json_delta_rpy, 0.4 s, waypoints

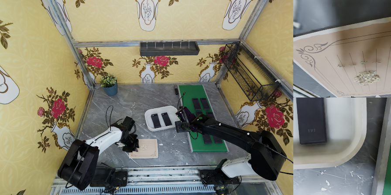R 273 -132 106, 45 6 -89, 14 -99 0, 61. L 156 155 48, -12 -40 -91, 96 -28 -1, 19. Camera -119 85 871, 64 0 -77, -2 -100 -2

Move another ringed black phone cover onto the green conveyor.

{"right": {"position": {"x": 21.2, "y": 69.7, "z": 10.0}, "rotation": {"roll": 0.4, "pitch": -1.9, "yaw": -4.0}, "grip": 0.66}, "left": {"position": {"x": -0.3, "y": -0.3, "z": 0.0}, "rotation": {"roll": -0.1, "pitch": 0.1, "yaw": 0.0}, "grip": 0.22}}
